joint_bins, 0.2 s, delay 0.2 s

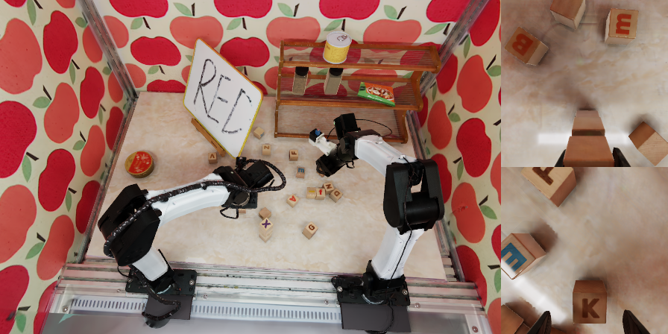R joints 11 109 73 -39 -10 -30, 393 -194 56, 24 23 -94, 68 -73 0, 57. L joints -50 92 62 -46 -15 -48, 241 84 89, 34 1 -94, 0 -100 -1, 30. Camera -149 27 955, 50 3 -86, 5 -100 -1

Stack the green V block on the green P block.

128 131 125 134 128 127 150 128 129 127 129 128 128 45
